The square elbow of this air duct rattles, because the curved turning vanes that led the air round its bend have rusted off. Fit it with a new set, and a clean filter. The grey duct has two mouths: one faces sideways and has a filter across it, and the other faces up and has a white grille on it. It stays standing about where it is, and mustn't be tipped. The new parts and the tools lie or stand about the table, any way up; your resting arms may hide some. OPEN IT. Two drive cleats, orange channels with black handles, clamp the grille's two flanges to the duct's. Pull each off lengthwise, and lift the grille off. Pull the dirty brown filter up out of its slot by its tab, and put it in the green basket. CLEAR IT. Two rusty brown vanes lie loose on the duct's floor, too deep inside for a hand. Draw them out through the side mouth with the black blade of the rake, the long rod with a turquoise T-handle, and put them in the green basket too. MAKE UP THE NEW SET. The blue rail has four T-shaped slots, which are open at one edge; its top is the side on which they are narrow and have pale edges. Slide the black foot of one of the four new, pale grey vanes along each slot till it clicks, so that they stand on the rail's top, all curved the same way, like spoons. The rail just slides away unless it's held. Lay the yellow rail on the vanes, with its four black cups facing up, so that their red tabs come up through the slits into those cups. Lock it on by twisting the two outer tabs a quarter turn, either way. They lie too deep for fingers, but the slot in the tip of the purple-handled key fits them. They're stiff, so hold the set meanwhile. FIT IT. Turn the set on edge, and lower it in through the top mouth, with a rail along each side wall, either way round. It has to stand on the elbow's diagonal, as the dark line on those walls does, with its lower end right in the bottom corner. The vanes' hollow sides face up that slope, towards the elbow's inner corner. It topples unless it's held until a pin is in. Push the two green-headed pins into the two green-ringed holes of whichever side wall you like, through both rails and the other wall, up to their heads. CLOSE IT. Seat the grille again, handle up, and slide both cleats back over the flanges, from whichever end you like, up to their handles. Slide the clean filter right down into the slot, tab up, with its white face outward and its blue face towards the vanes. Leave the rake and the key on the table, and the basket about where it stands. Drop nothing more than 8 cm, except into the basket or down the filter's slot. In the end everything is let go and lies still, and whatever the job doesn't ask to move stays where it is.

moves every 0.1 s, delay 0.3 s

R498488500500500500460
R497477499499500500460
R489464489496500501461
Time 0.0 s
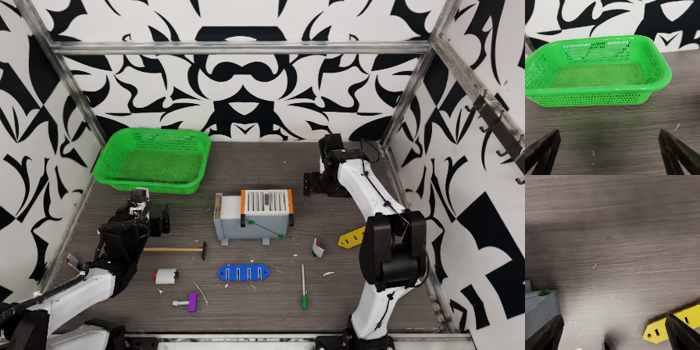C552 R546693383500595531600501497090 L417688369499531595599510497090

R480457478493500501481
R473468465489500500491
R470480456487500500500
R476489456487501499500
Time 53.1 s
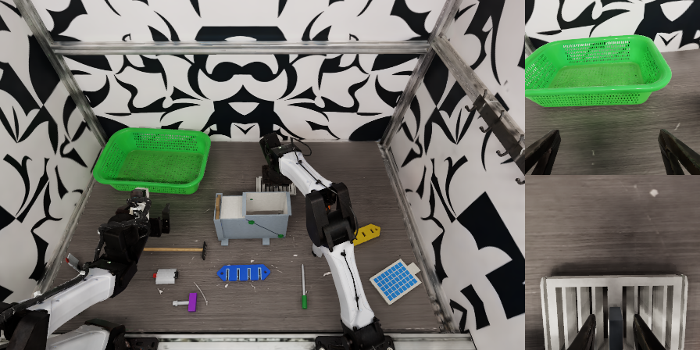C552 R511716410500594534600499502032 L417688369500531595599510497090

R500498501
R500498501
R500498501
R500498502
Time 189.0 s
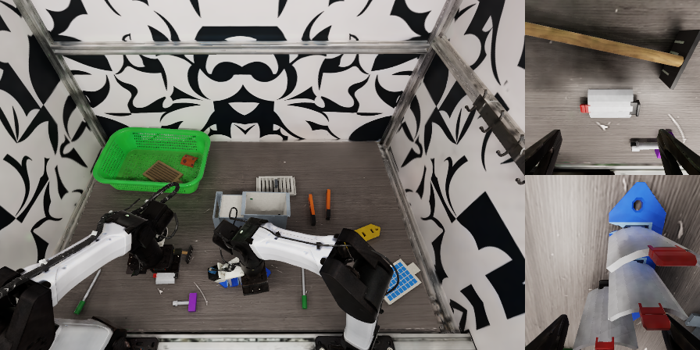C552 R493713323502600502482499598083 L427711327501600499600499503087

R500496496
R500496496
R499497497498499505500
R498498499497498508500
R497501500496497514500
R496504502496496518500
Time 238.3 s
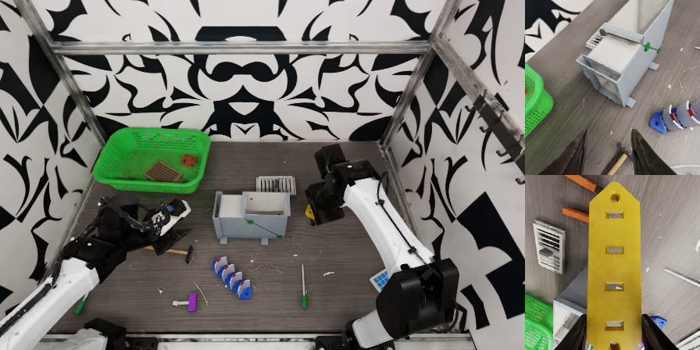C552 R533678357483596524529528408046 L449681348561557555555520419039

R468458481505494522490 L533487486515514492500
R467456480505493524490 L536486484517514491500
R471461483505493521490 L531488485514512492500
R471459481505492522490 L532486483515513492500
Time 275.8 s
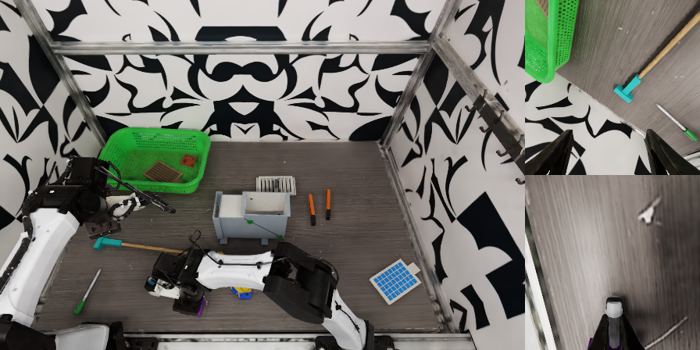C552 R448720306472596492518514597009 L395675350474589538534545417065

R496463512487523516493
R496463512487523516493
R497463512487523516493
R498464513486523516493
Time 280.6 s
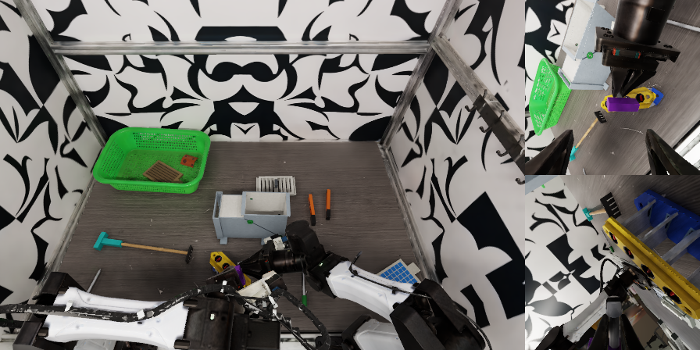C552 R484689322407536501531580448009 L486671304510565575542566438065

L499514506513505505500
L499507507510504504500
L497502509509502503500
L495502510508501504500
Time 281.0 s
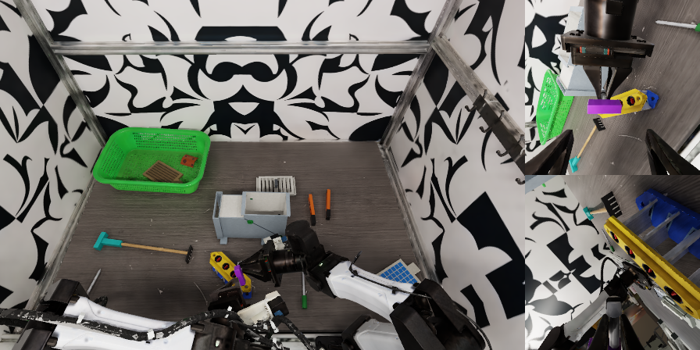C552 R484689322407536501530580448009 L486677303513559580536572441065

L492503510507501504500
L491503512507500504500
L490502512507500505500
L491500511507500504500
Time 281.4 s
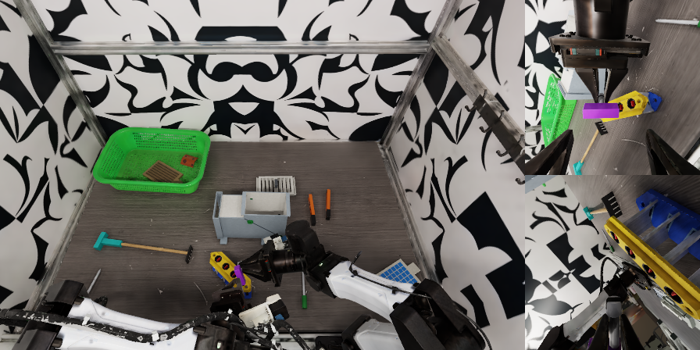C552 R484689322407536501531580449009 L487679304514557581533575442065

L493498508506500503500
L493498507506500502500
L493497506506500501500
L493497506506500501500
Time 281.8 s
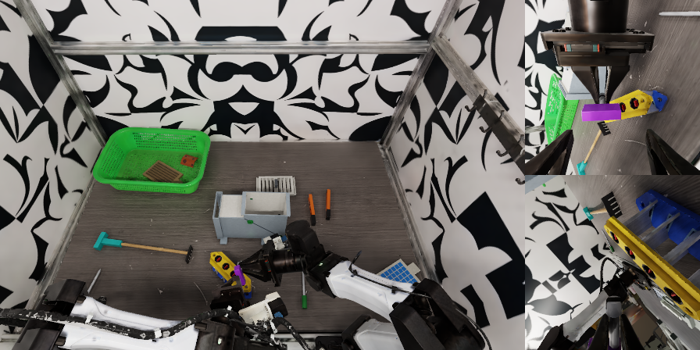C552 R484689322407536501531580449009 L486681306512556582530577443065

L493497506506499502500
L494497505506499502500
L494497505505499502500
L495499503503499502500
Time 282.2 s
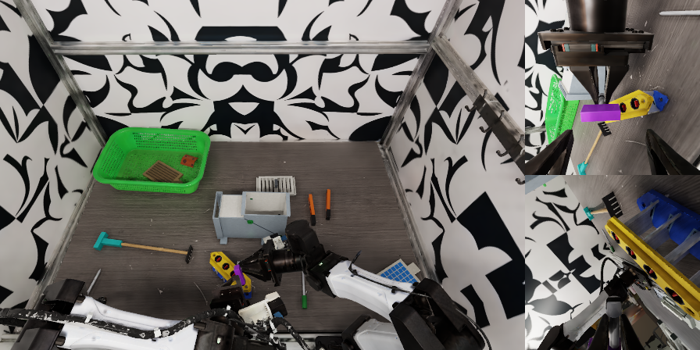C552 R484689322407536501531580449009 L486681306512555583530577444065

L496500502
L497499501
hold
hold
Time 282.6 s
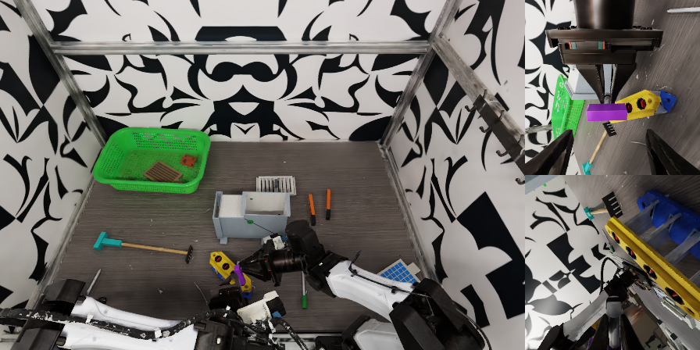C552 R484689322407536501531580449009 L485680307511552585529580447065

hold
hold
hold
L501504506500500498500
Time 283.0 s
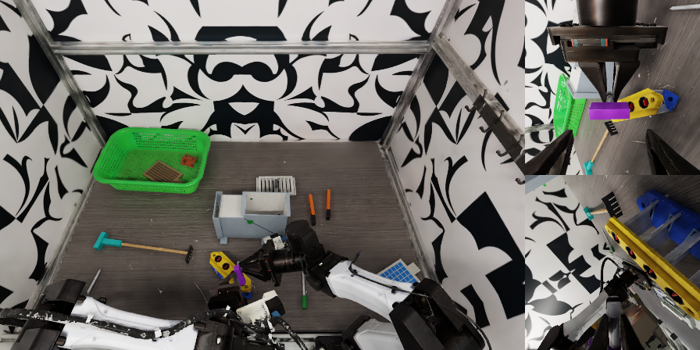C552 R484689322407536501531580449009 L484680307510552585529580448065

L501508512
L503510516500499498500
L507509514
L510507511500502497500
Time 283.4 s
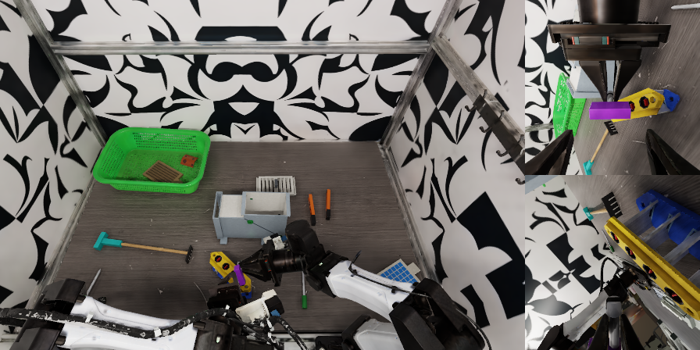C552 R484689322407536500531580449009 L483681308510551585530580448065

L509507508500502498500
L508504506499502498500
L509503506499502498500
L508504506499502498500
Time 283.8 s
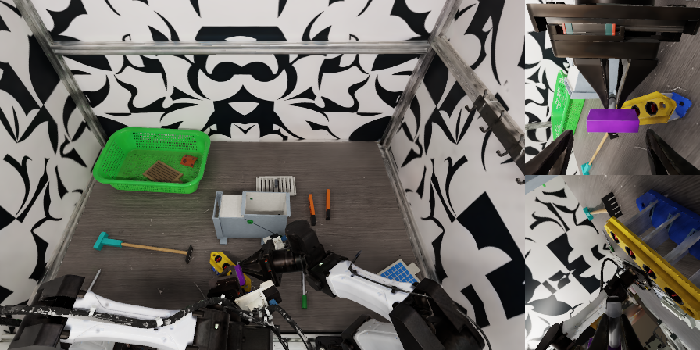C552 R484689322407536500531580449009 L482684314508551586531580449065

L508506506
L508505504499503499500
L508504501499503499500
L507502499499503499500
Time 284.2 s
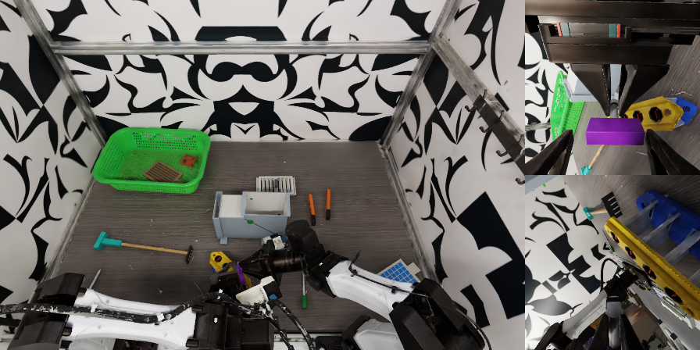C552 R484689322407536500531580449009 L483685316508551586532580450065

L507501499498502498500
L506501499
L506501498
L505502498
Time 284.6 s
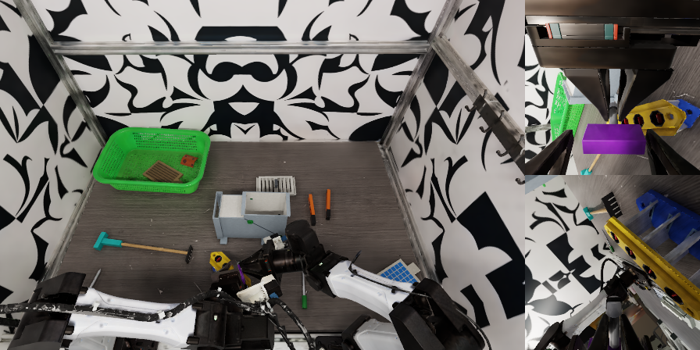C552 R484689322407536500531580449009 L483686317509550586531581450065

L504502498
L503502498
L501501499
hold
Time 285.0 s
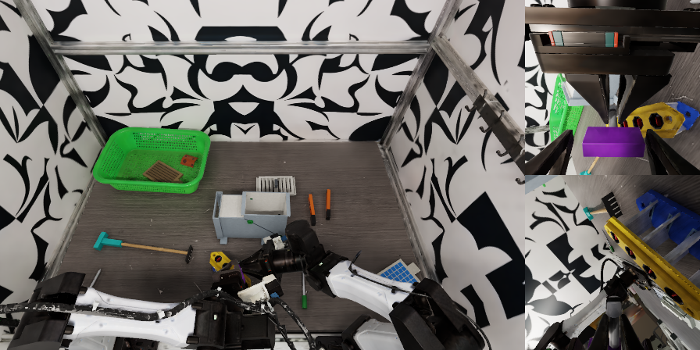C552 R484689322407536500531580449009 L484686317510551586532580449065

hold
hold
L500500500501500500460
L500500500501500500460
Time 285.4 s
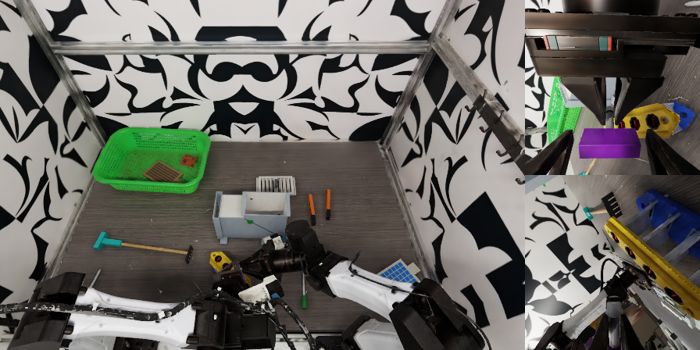C552 R484689322407536500531580449009 L485686317511552585532579448065

L500500500501500500460
L500500500501500500460
L500500500501500500460
hold
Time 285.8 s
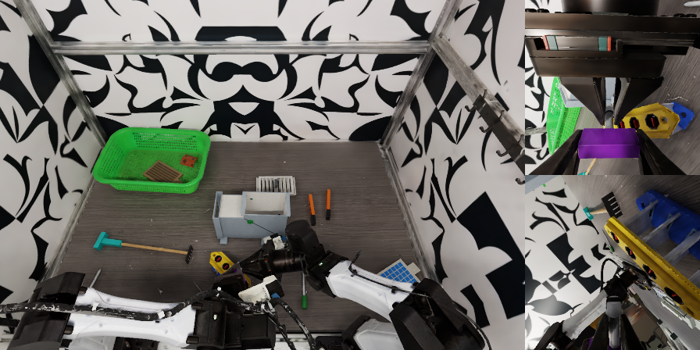C552 R484689322407536500531580449009 L485686317511552585532579448047

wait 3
R500499500500500500525
R500499500500500500525
R500499500500500500519
hold
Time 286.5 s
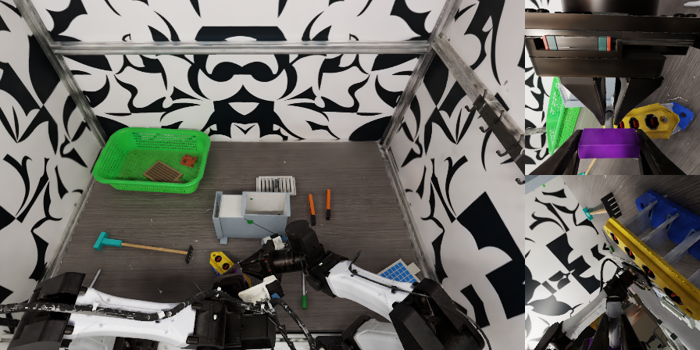C552 R484689322407536500531580448011 L485686317511552585532579448047

hold
hold
hold
hold
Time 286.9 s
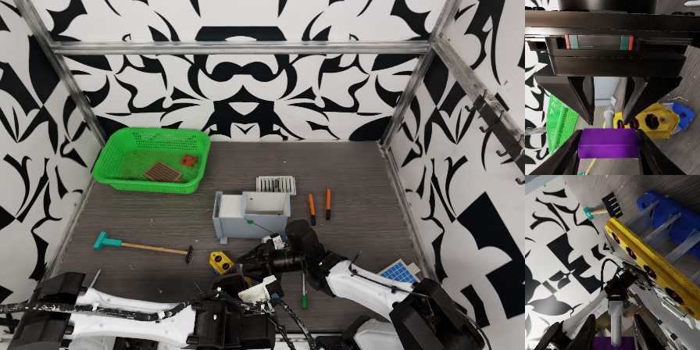C552 R484689322407536501531580449032 L485686317511552585532579448047

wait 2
R505498499
R509496499
R513494499
R513494497
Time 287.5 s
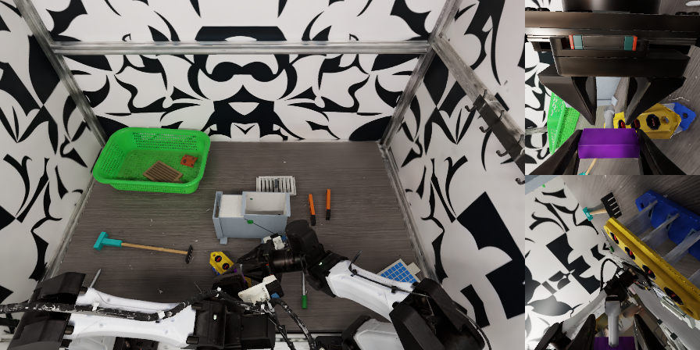C552 R484689322407536501531580448032 L485686317511551585532579448047

R513496495
R513496494
R513495494
R513495494
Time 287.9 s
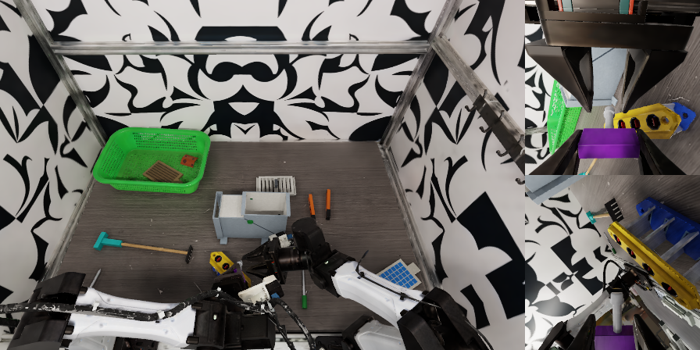C552 R488688324407536503530580448032 L485686317511551585532579448047

R512494493500496501500
R511494491500496501500
R507495488505492501500
R504496486510488501500
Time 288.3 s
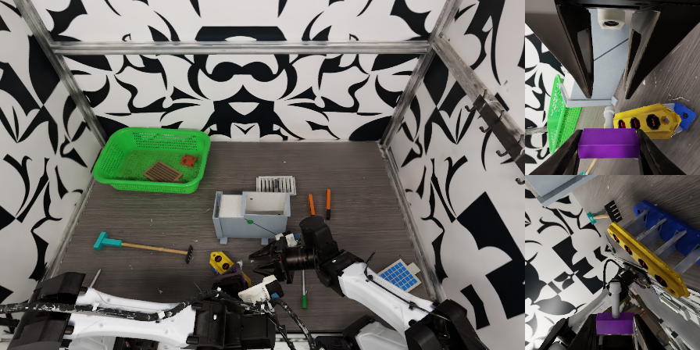C552 R492686324407537503530580447032 L485686317511551585532579448047

R502498488516486501500
R503500491520485501500
R503502494522484501500
R503503496523484502500
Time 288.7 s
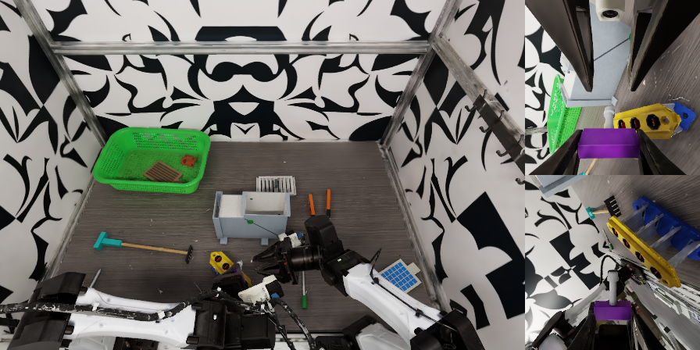C552 R495685322407536499533583455032 L485686317511551585532579448047

R503505497524483502500
R503506496524483503500
R503506496525483504500
R502506496525484505500
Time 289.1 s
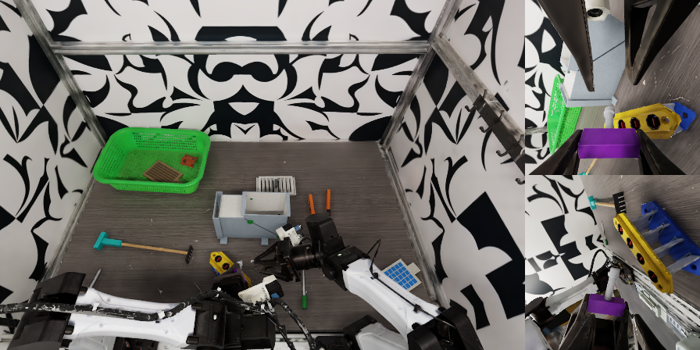C552 R496685322407537496536590475032 L485686317511551585532579448047

R502506497525484505500
R501505498525484506500
R501505499525484506500
R501506498526484507500
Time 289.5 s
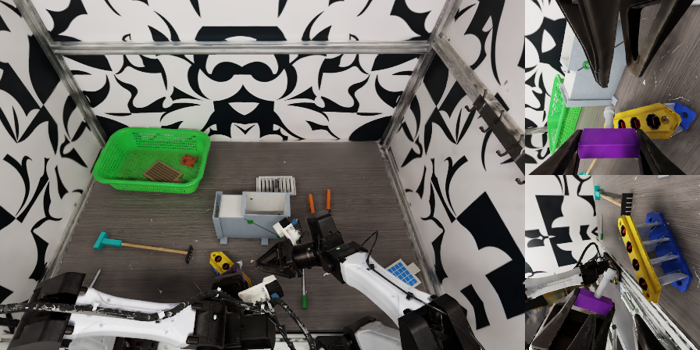C552 R497688322407536492536593505032 L485686317510551585532580448047

R501507497525484507500
R501508497525485508500
R500508497525485508500
R500508497525485509500
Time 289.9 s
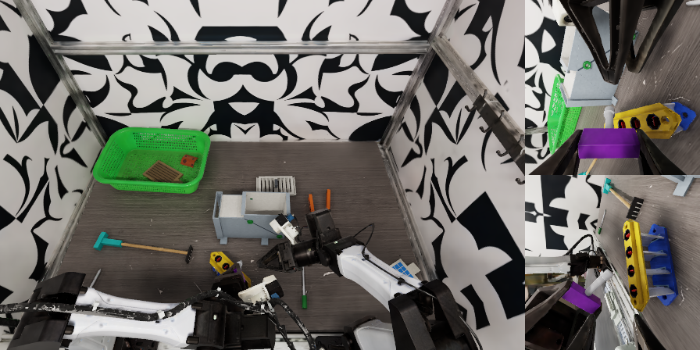C552 R497690323407536489531590529032 L485686317510551585532580448047

R499508497525486510500
R500508498525486510500
R499509497525486511500 L502496501497502504490
R499510497525486511500 L504493503494503508490
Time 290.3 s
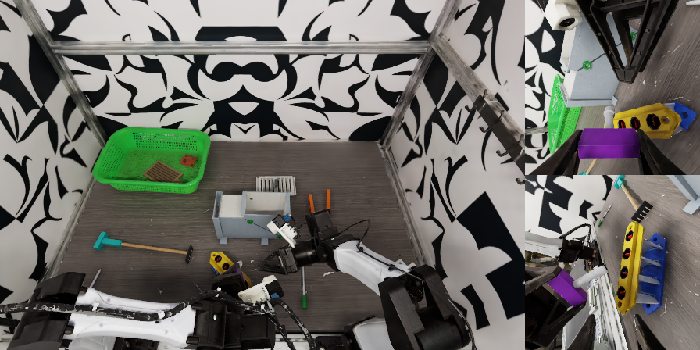C552 R498694324407534485520581556032 L485686317510551585532580448047

R499510497526487512500 L506491503489507513490
R499509497526487513500 L505496503485509518490
R499510496526487513500 L503503502481512521490
R499513494525488513500 L502508499479514523490
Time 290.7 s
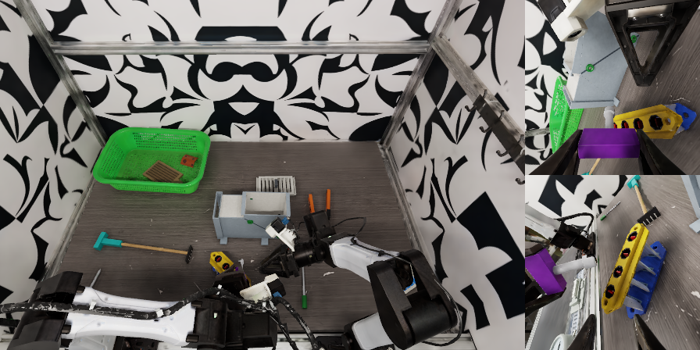C552 R498697324407532482509568573032 L486683317511553584530579447047

R498513492524488513500 L500511497478516522490
R498514490524488514500 L499511495477517521490
R499517486523488513500 L498512494477518520490
R499518484522488513500 L498512493476519519490
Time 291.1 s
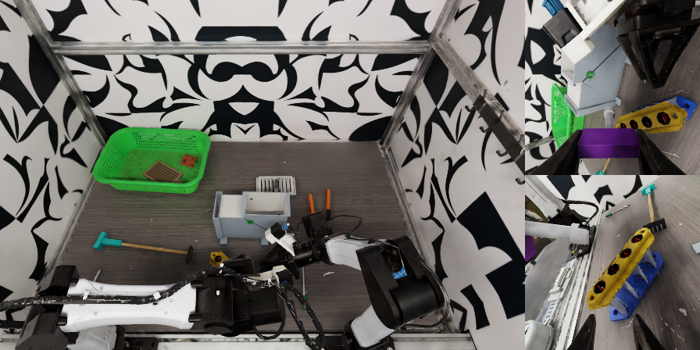C552 R497701325406529479495547588032 L488678320509565576515574435047

R499518484522489514500 L498513491476520517490
R499518484522489515500 L497514490475520515490
R498515484517491513500 L497514489475521513490
R497511486514492512500 L498514489475522512490
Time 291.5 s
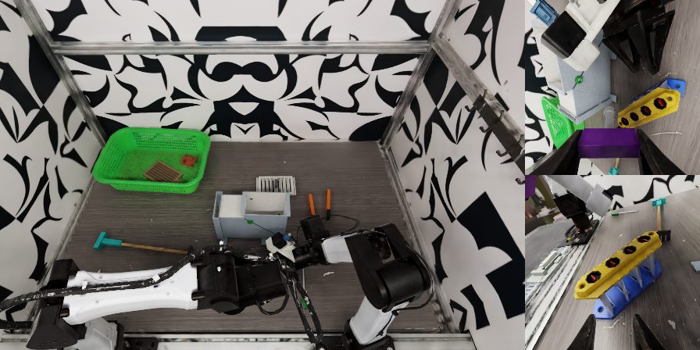C552 R497707325406524477481520596032 L488677321507580559492560420047

R498505487508493509500 L499514488475523510490
R499502487503495507500 L500514487475524508490
R499500487499496505500 L499515487475524506490
R500500487497496504500 L500515486474524504490
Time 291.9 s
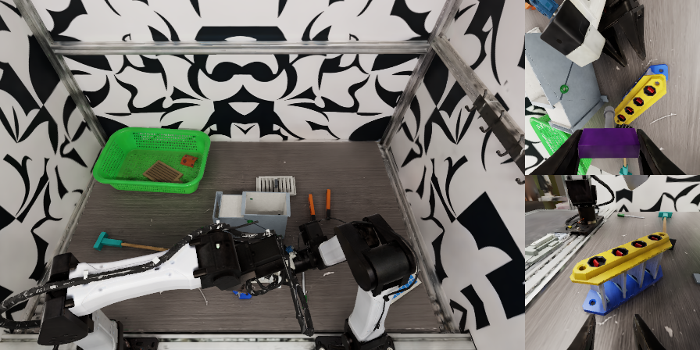C552 R496712324405520475475500597032 L487678321507591542473542413047

R500501486494497502500 L500516486474524501490
R501502485493497502500 L501516486474525499490
R501502487493498501500 L501518485475524498490
R501502491495498500500 L502519485477522497490
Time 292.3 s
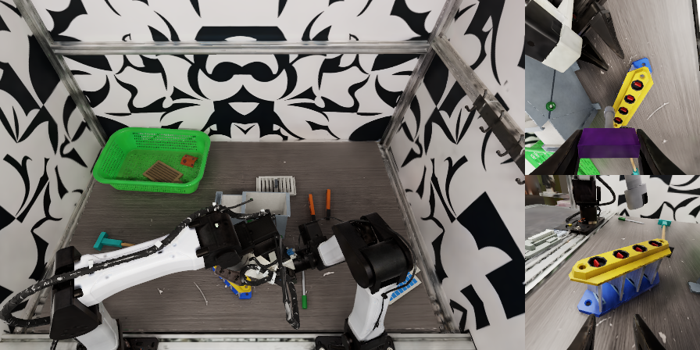C552 R496711324405519475474494596032 L486680321508596525458526413047

R500500496497499500500 L503517485480519496490
L502515485483515496490
L501515485485511498490
L500518485486509499490
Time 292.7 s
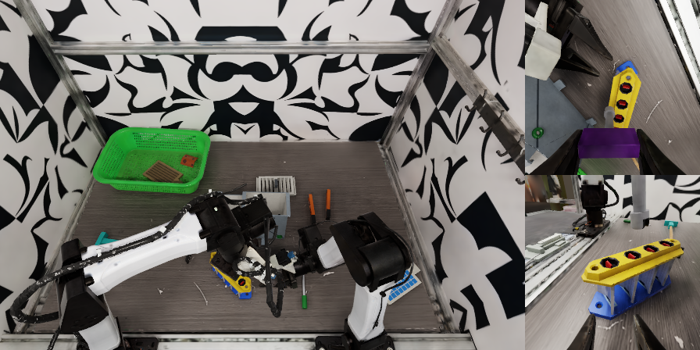C552 R496712321405516472471498596032 L485683321511599507442512419047

L498520485487507500490
L497521486487506501490
L498517487489505500490
L500513489490504499490
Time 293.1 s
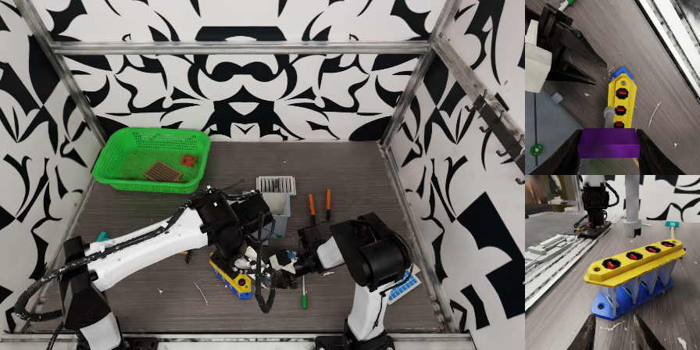C552 R496711320405516472471499596032 L486685320514599499435508424047

L501512489491503499490
L501510490492502499490
L501510490492502499490
L501510490492502499490
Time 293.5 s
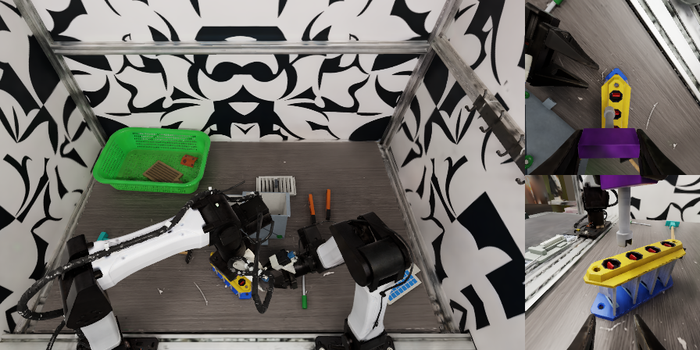C552 R496711320405516472471499596032 L485687319512599495433505426047

L501508492493501499490
L502505494495501499490
L502502496497501499490
L501501498
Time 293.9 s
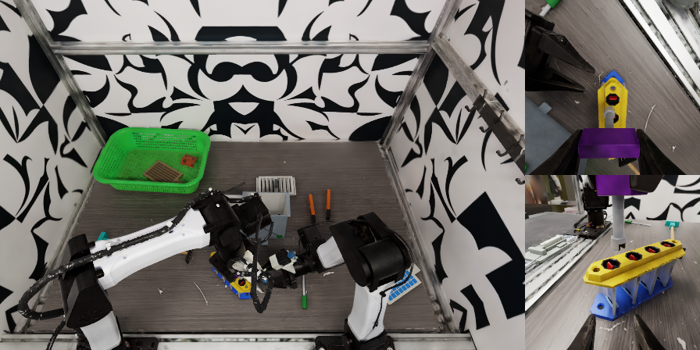C552 R496711320405516472471499596032 L485688318512599491432502426047

hold
hold
hold
hold
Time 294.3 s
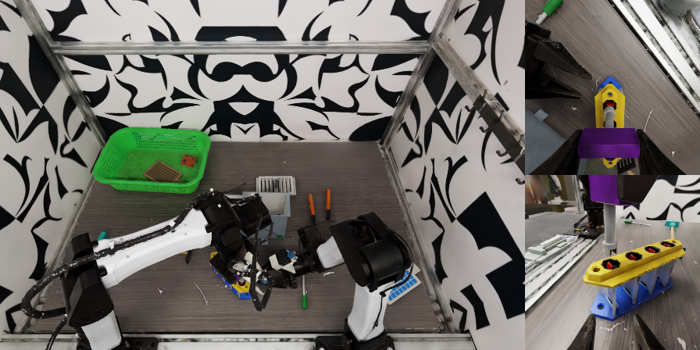C552 R496711321405516471471499596032 L485689317514598488432500427047

R499501500500500500487
R498501500500500500487
R495502499501501500493
R494502499
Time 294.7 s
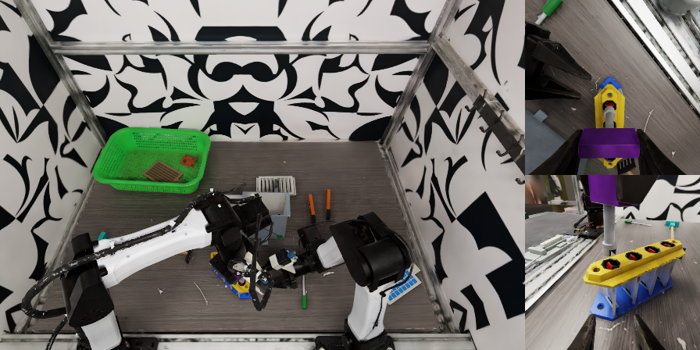C552 R496711320405516471471499596029 L485689317514598487431500427047

R492504498
R491503500
R491503501502502499500
R491502502503502499500
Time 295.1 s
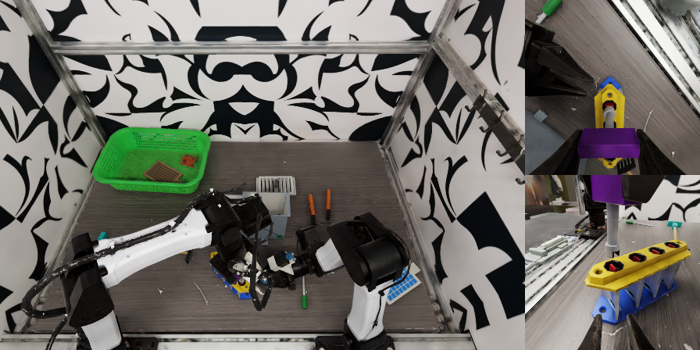C552 R495712319406515471470500595020 L485689317514598487432500427047

R491502503503503500500
R491502501503503500500
R494501501502503500500
R493499503503503500500
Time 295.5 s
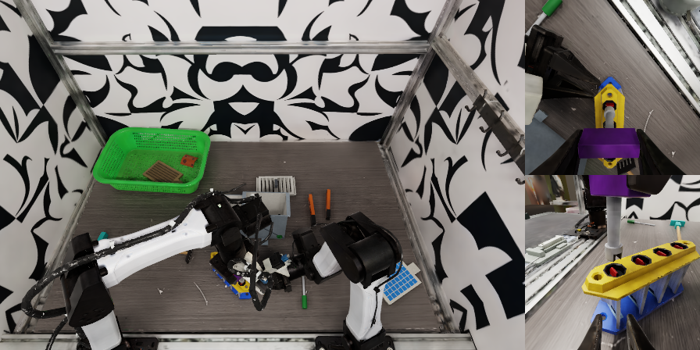C552 R491713318406516470470500595020 L485689317514598487432500427047

R493499504503503500500
R494501502502502500500
R494502501
R494502501502503500500
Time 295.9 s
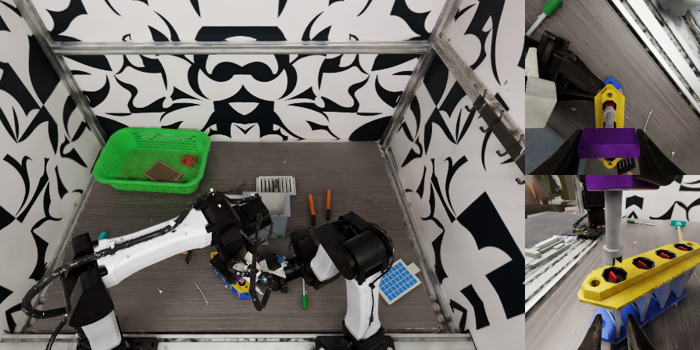C552 R489714318406516471470499595020 L485689317514598487432500427047

R496500501502503500500
R498499502502503500500
R499498503502503500500
R500499503502502500500
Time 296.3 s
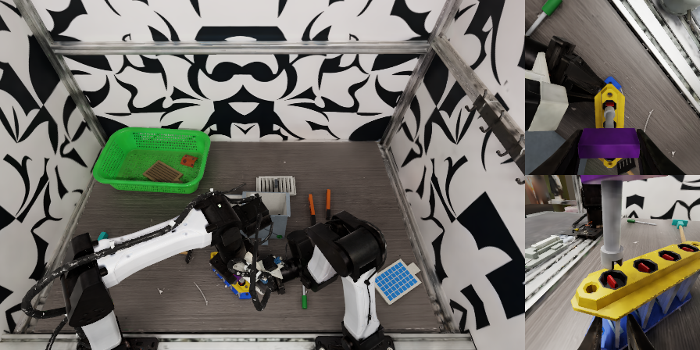C552 R487715317406516470470500595020 L485689317513598488432500427047

R500499502
R500499502
R500499502
hold
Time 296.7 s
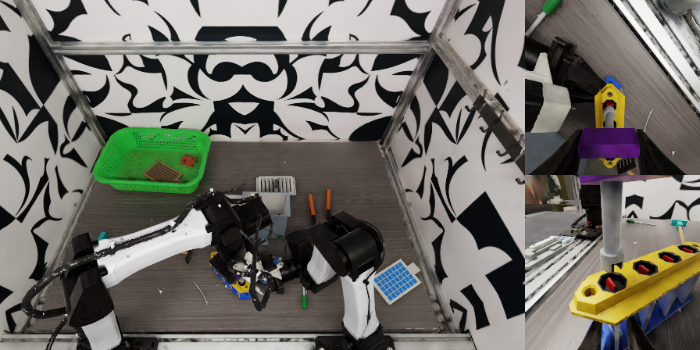C552 R487714317406516471470500596020 L485689317513598488432500427047

hold
hold
hold
R500499500501500500481
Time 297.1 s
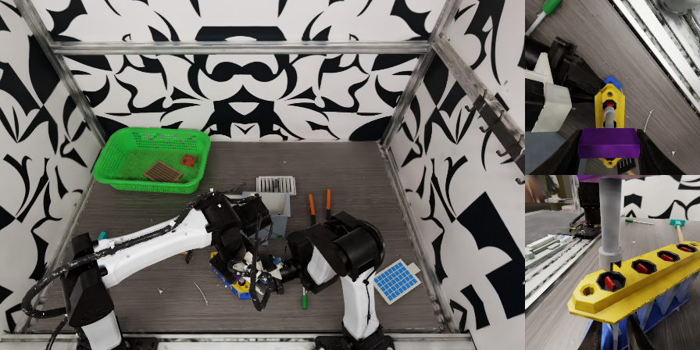C552 R487715318405517472472499596020 L485689317513598488432500427047

R500499500501500500481
R500499500501500500494
hold
hold
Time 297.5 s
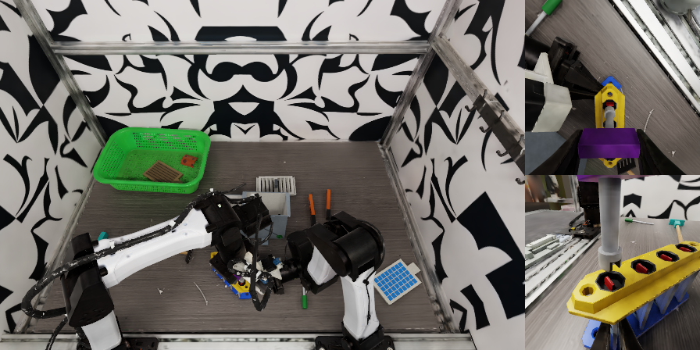C552 R487715318405517472472499596004 L485689317513598488432500427047

hold
hold
hold
hold
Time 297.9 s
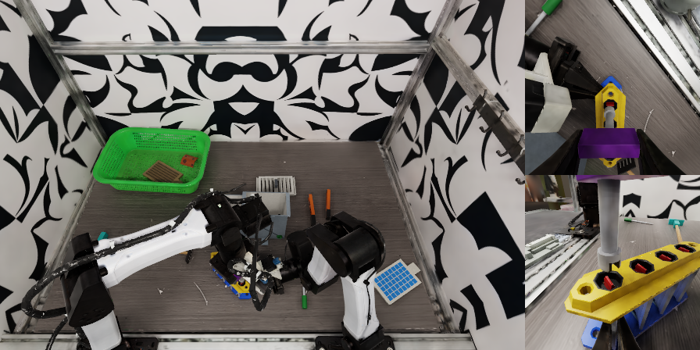C552 R487714318405517473472499596004 L485689317513598488432500427047

hold
L500502499
L501504498
L501506498
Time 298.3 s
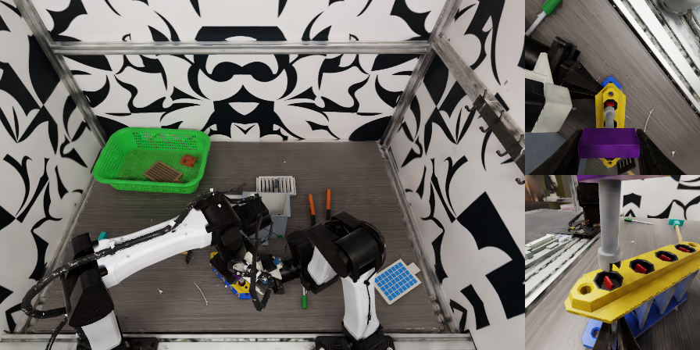C552 R487715318405517473472498596004 L485689317513598488432500427047

L503506499
L504506500
L505506500
L505506500
